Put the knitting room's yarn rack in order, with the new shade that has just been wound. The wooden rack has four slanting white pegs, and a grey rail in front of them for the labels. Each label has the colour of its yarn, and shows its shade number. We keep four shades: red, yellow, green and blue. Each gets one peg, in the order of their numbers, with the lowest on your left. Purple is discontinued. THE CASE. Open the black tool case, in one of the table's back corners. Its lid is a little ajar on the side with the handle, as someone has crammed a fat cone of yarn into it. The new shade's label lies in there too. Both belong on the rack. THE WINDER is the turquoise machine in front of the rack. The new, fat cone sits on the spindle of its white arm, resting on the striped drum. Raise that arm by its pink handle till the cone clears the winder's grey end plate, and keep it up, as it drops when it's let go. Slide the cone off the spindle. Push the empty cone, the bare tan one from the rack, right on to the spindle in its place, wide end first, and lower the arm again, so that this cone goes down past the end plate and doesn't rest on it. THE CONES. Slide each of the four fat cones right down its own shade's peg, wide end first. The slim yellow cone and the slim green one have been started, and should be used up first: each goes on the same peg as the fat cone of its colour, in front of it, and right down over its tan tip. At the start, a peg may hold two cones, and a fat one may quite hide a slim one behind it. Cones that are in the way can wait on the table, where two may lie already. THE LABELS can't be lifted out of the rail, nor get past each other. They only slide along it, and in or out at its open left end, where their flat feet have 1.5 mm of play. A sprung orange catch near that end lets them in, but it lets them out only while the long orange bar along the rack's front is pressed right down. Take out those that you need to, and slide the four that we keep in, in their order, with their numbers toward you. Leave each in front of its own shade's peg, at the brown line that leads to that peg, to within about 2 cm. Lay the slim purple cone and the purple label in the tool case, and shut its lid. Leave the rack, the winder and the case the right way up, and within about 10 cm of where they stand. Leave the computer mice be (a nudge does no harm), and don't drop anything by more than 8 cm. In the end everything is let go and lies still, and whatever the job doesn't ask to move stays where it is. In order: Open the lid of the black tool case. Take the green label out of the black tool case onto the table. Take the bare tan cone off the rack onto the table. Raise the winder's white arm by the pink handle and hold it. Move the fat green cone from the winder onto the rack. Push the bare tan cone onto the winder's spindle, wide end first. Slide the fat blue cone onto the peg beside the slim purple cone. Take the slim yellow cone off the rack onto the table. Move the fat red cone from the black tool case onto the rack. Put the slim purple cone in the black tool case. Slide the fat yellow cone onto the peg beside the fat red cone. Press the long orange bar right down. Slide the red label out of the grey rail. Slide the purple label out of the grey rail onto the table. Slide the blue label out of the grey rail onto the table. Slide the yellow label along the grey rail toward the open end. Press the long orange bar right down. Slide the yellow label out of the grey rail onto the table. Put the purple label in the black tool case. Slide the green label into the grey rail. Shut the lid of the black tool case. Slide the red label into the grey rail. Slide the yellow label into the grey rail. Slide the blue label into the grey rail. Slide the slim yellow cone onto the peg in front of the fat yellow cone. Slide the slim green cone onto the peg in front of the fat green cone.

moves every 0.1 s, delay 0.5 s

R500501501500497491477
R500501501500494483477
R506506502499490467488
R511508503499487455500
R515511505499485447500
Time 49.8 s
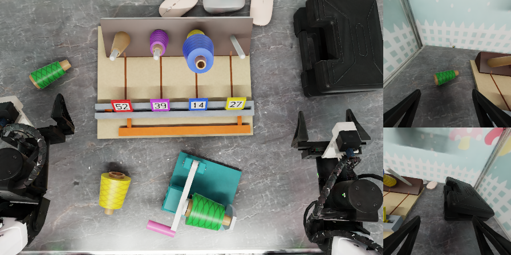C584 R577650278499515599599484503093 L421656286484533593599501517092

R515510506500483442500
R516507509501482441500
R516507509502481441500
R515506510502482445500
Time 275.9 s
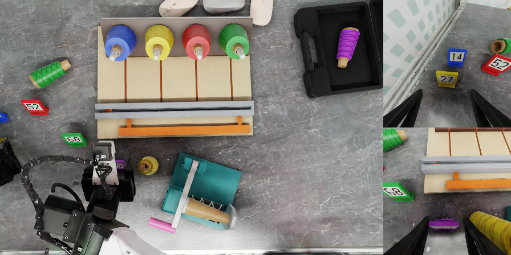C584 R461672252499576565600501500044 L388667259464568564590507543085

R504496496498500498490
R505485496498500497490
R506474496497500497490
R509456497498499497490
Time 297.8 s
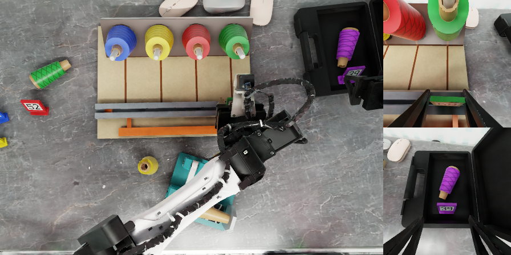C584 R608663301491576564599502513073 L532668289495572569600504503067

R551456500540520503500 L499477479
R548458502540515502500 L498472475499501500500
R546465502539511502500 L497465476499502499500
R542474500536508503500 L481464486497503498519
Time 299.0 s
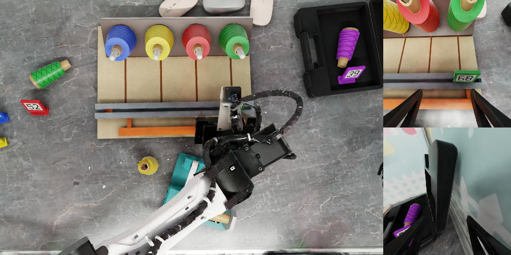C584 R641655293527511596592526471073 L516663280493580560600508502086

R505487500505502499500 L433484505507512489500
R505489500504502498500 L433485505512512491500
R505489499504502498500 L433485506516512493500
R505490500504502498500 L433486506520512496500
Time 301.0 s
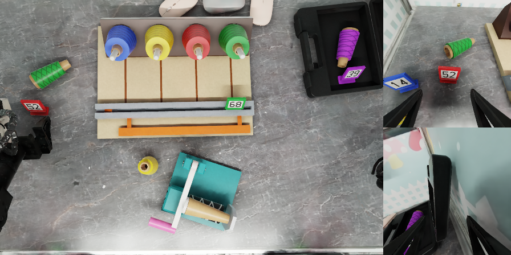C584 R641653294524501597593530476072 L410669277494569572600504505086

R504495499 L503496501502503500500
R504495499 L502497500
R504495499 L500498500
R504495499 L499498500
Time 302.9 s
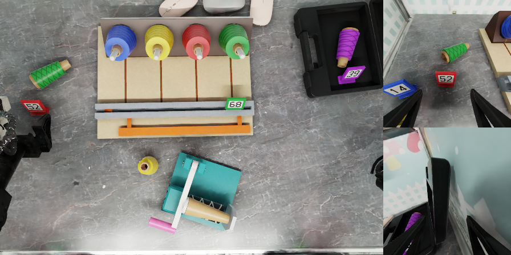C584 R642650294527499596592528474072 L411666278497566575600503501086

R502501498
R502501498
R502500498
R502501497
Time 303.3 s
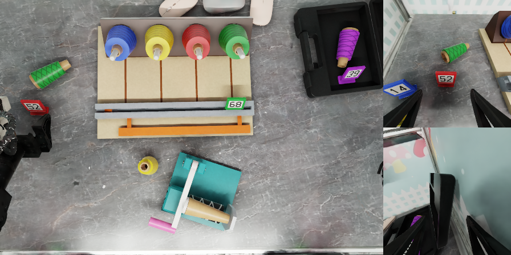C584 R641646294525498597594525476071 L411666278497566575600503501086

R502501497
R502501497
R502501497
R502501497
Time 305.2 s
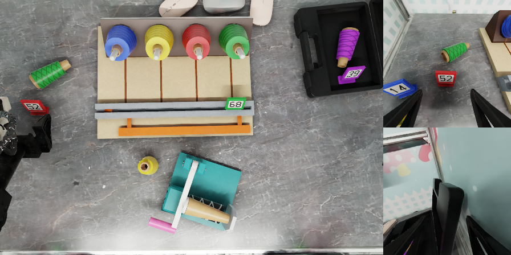C584 R641641299522493597595522480071 L411666278497566575600503501086

R499511494497500502500
R500510495497501503500
R499509497497501503500
R500508499497500503500
R499507500498500502500
R499506501
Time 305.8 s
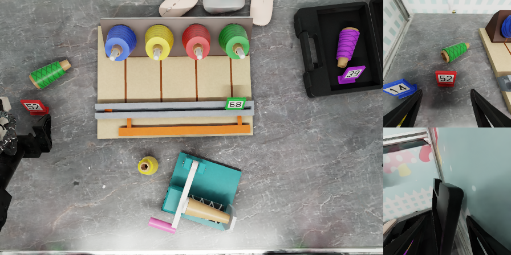C584 R641641298522493597596522480071 L411666278497566575600503501086

R499506501
R498508501499500503500
R496509500499501504500
R494520499500502508500
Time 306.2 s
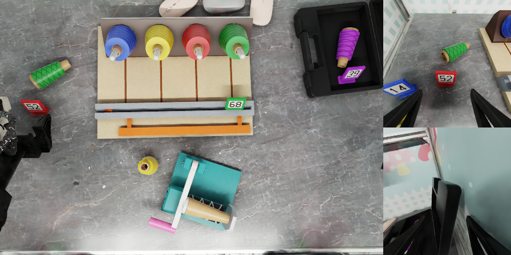C584 R641642297523494597595522479071 L411666278497566575600503501086

R492528499500502512500
R491535500500501513500
R490542502500500514500
R489537504499499511500
R488529505499498508500
R488514506501497504500
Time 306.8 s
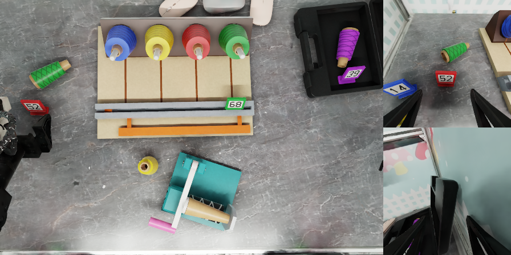C584 R642645295527496596593527475071 L411666278497566575600503501086

R487507508502496501500
R487507508501496501500
R487507508501496500500
R487507508501495500500
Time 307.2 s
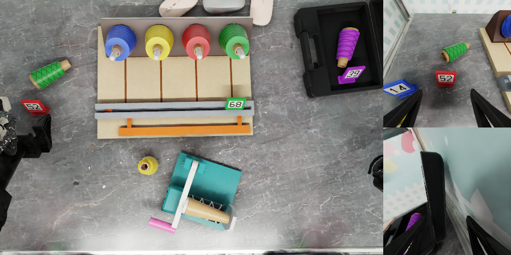C584 R642656294531503595588537470071 L411666278497566575600503501086

R487506508501495500500
R489505506501496500500
R490498506502496499500
R491493505502496498500
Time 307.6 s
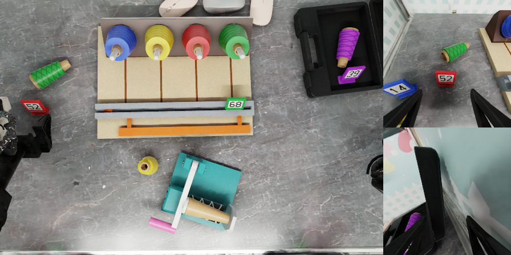C584 R642657294531503595587538470071 L411666278497566575600503501086

R494495503502497498500
R497497502
R498498501
R498500501
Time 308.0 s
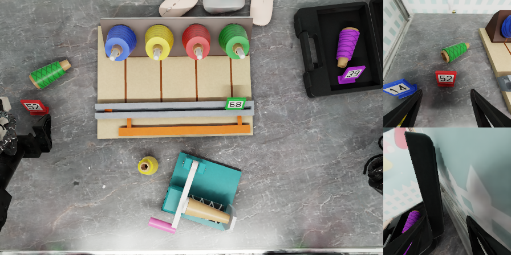C584 R641660294530504595587540471071 L411666278497566575600503501086

R499501501
hold
hold
hold
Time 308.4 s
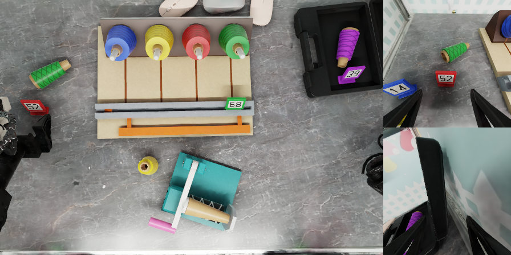C584 R640658295529501596588539472071 L411666278497566575600503501086

hold
R500498501500501499500
R499496502500502498500
R498495508500502497500
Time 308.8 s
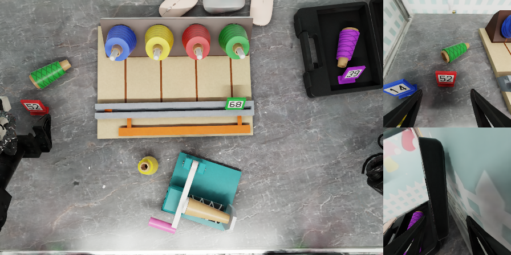C584 R640658295528501596588539473071 L411666278497566575600503501086

R497494513500503497500
R500494517500503497500
R503498518499504498500
R505503518498504499500
R505506518497504500500
R504506514497503500500
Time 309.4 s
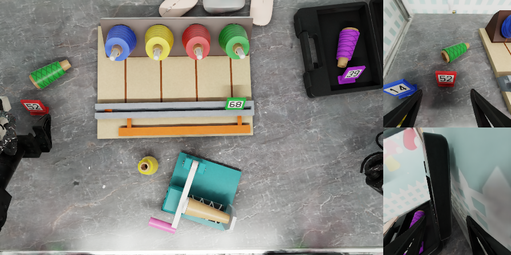C584 R638657297527500596589538475071 L411666278497566575600503501086

R503505510498503500500
R503504505
R502504503
R502502502496501497500
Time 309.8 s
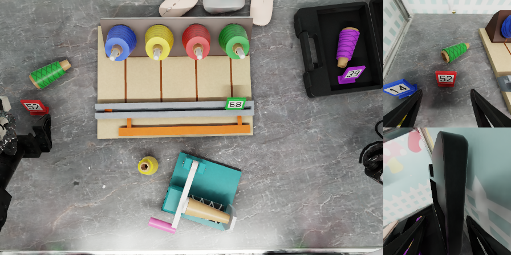C584 R636655304526498596590537476071 L411666278497566575600503501086

R501501502495501494500
R497494501493499487500
R493485501492496482500
R487474499492491478500
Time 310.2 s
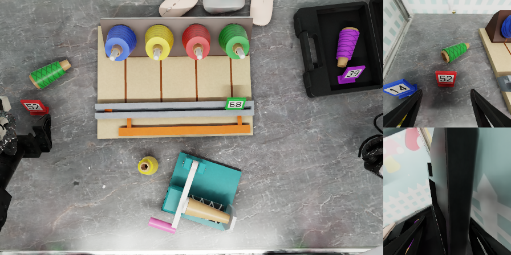C584 R637656306528498596589537475071 L411666278497566575600503501086

R481464497494486475500
R478457494497481473500
R477453493499478472500
R476456492500478472500
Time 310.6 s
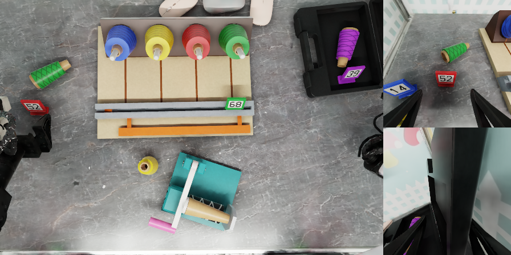C584 R636657307527502596592529474071 L411666278497566575600503501086

R475461490500478473500
R474464490501480472500
R474465489502482471500
R472467490503487469500
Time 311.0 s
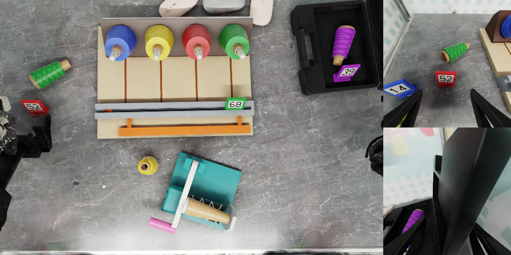C584 R631651306513504599599509486071 L411666278497566575600503501086

R472471490504492467500
R470481491504497466500
R469488493504499466500
R467496495504500466500
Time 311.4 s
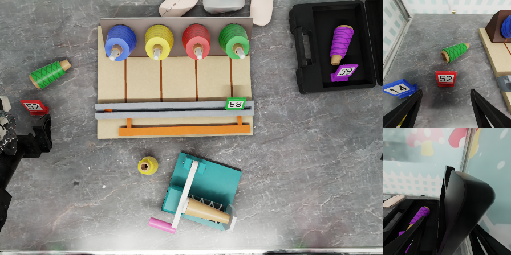C584 R626642304495503600599485505071 L411666278497566575600503501086

R469500495505502466500
R473506495503503467500
R475511495501503467500
R479514496498503468500
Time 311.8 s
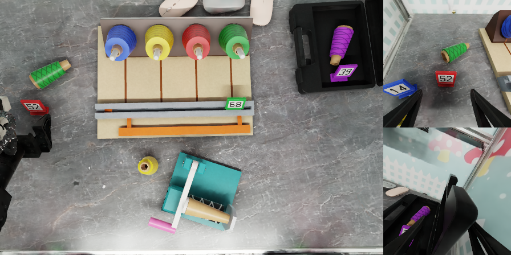C584 R617637302488502599589457512071 L411666278497566575600503501086

R482515497495503468500
R484513498496503468500
R486513498497503467500
R487517497499502468500
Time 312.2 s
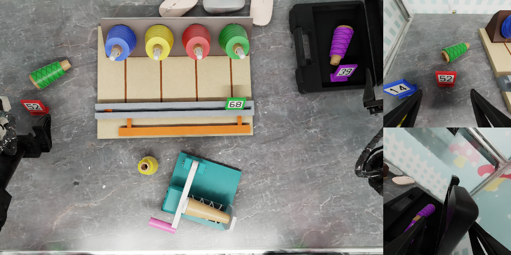C584 R607641301485503599575435514071 L411666278497566575600503501086

R489520497501501468500
R492525498499500471500
R495528498496500474500
R498522499496501478500
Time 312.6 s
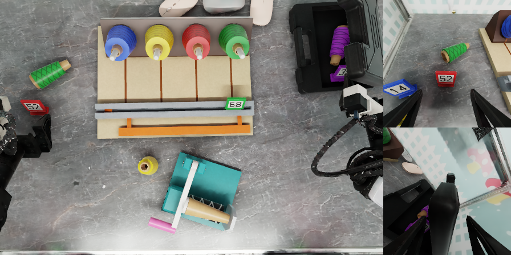C584 R597648301485511598549415517071 L411666278497566575600503501086

R500517499496501481500
R501514499496502486500
R502511499497502489500
R504507499498503493500
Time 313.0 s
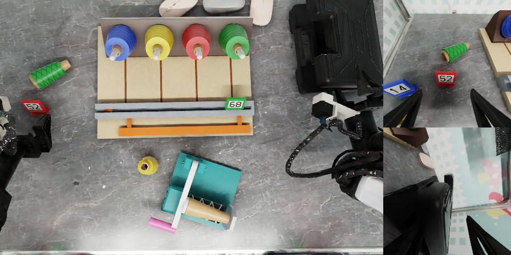C584 R591657300484518597524405521071 L411666278497566575600503501086

R505504499498503496500
R505502499499503497500
R506501498499503498500
R505499494500502498500
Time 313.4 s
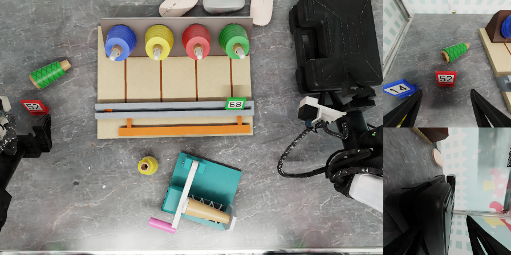C584 R589661300485522596510403524071 L411666278497566575600503501086

R505498490
R505498480
R503497472
R505497466
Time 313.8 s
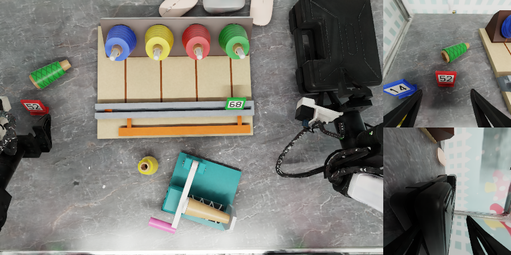C584 R589663300485523596507403524071 L411666278497566575600503501086

R506498465
R506497472
R504492481502500499500
R502489490503499499500
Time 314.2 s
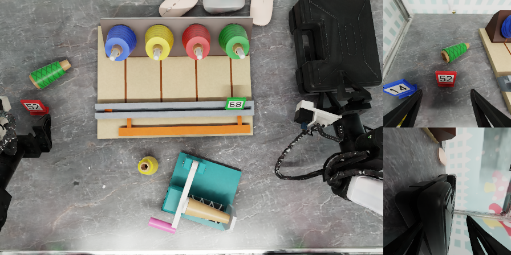C584 R589663297487523596506403524071 L411666278497566575600503501086

R500488495503499499500
R500490497503499499500
R500491497
R500492497
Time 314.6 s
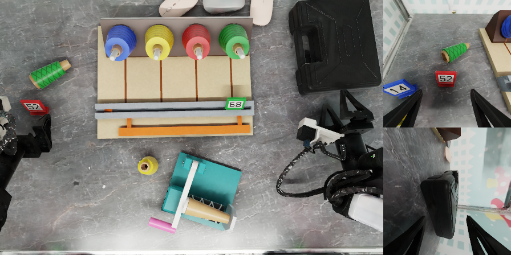C584 R592665287489527596508404528071 L411666278497566575600503501086

R500492497
R501493497
R501495499
hold
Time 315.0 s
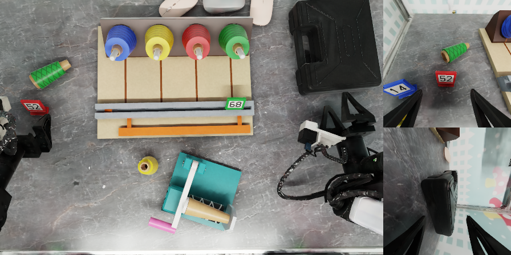C584 R592664287489526596507404527071 L411666278497566575600503501086

hold
hold
L500500503501501500500
L500500507502502500500
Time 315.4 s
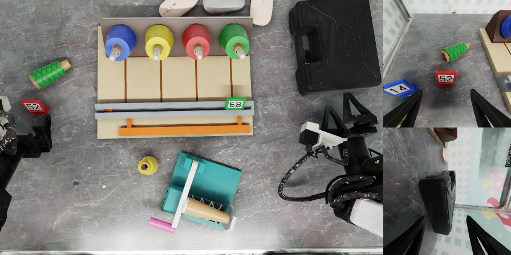C584 R592662286488524596506403525071 L411666278497566575600503501086

L499505514503502500500
L499508521503502501500
L500512524503502500500
L502512525503502500500
L503510519502502500500
L504508514
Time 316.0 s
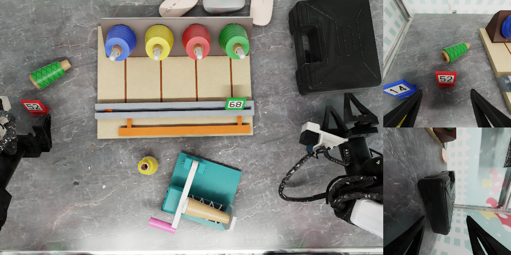C584 R592662286488524596506403524071 L411667279497566575600503501086

L504503508
L504501506
L504499504
L504500503
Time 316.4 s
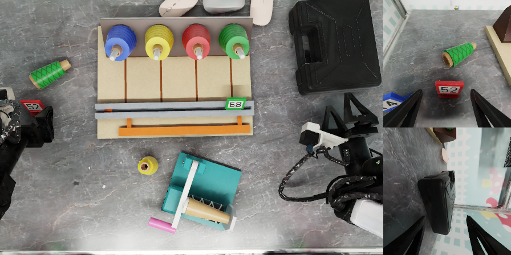C584 R592662286488524596506403524071 L409673285497567574600503501086

L504501503
L504501502
L504501502500502500460
L503500501500501500460
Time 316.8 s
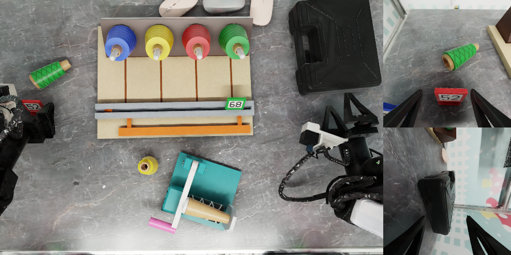C584 R592662286488524596506403524071 L409674286497566575600504500086

L502500501500501500460
L501501500500501500460
L500501499499500500460
L500501499499500500460
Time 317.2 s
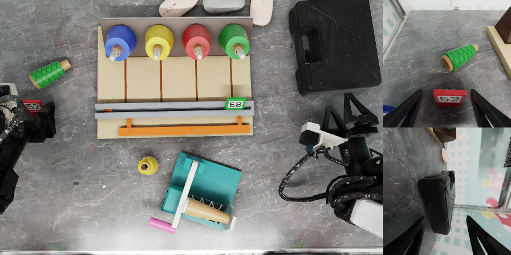C584 R592662286488524596506403524071 L410674287498566575600504500067

L500501499499500500460
L501500497498500499490
L501499495496500499490
L501489494496500499490
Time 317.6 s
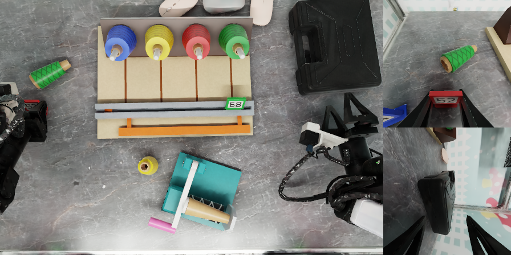C584 R592662286488524596506403524071 L410673287498565576600504499043

L501480493496500499490
L501471495499498500490
L500465499501496500490
L514477498502493500490
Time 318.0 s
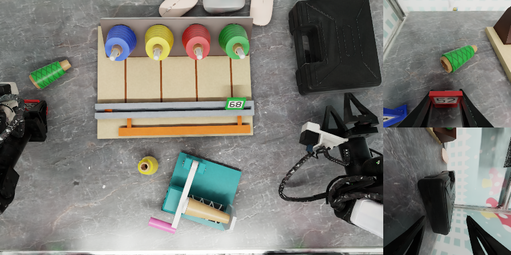C584 R592662286488524596506403524071 L410673287498566575600504499043

L526490496502491500490
L542505492501491499490
L548514489501490499490
L539511490501491499490
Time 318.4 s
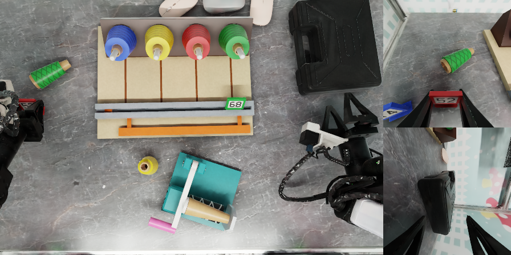C584 R592662286488524596506403524071 L411666287498566575600504499043

L529508494501492499490
L516504496501492500490
L511502498501493500490
L510500499501495500490
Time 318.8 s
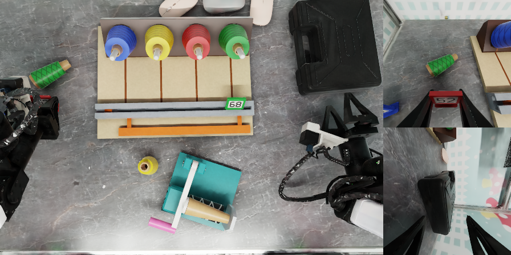C584 R592662286488524596506403524071 L427666287498566575600504499043

L508498501501496500490
L502497502501496500490
L498496502501496500490
L495498501501496500490
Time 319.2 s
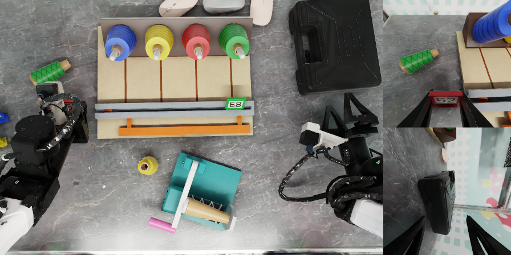C584 R592662286488524596506403524071 L438668285498566575600503500043

L495499500501496500490
L495499500501496500490
L495499500501496500490
L496499500500497500490
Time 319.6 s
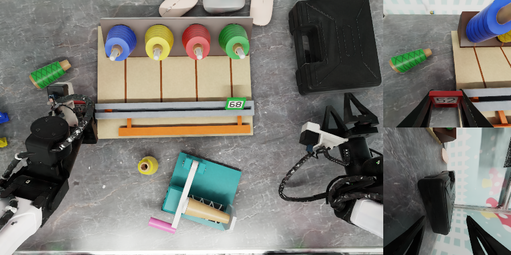C584 R592662286488524596506403524071 L441668286498566575600503500043

L497500500
hold
hold
hold
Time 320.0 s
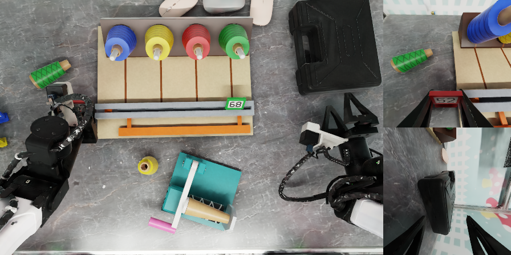C584 R592662286488524596506403524071 L440668286497566575600503502043

hold
hold
hold
hold
